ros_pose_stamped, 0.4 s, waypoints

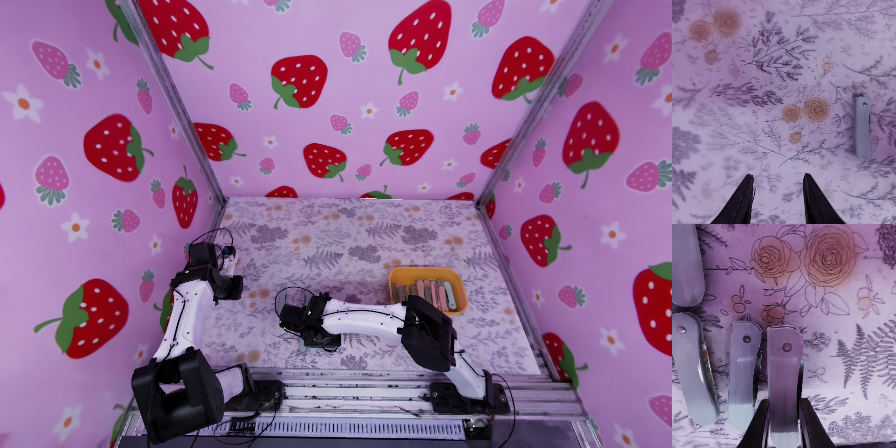R 150 90 40, 18 -4 -98, 0 -100 4, 20. L 261 368 126, 36 -1 -93, -1 -100 1, 34. Camera -104 52 895, 63 1 -78, 1 -100 0
right_pose: {position: {x: 0.1495, y: 0.0900, z: 0.0397}, orientation: {x: 0.996, y: 0.000, z: 0.088, w: 0.019}}
right_gripper: {position: 0.0202}
left_pose: {position: {x: 0.2610, y: 0.3677, z: 0.1261}, orientation: {x: 0.983, y: -0.003, z: 0.183, w: 0.005}}
left_gripper: {position: 0.0337}

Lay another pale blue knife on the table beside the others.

right_pose: {position: {x: 0.1493, y: 0.0823, z: 0.0218}, orientation: {x: 0.995, y: 0.003, z: 0.087, w: 0.044}}
right_gripper: {position: 0.0308}
left_pose: {position: {x: 0.2604, y: 0.3678, z: 0.1259}, orientation: {x: 0.983, y: -0.005, z: 0.182, w: 0.002}}
